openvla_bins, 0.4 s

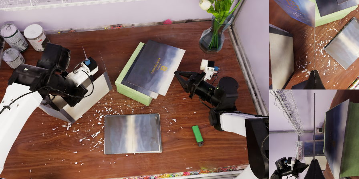R 158 -57 815, -76 -54 35, 8 47 88, 2. L -176 10 752, 29 17 94, 70 63 -33, 1. Camera 874, -2 -43 -90

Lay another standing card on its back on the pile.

128 129 129 126 128 128 0 128 128 128 128 128 128 0
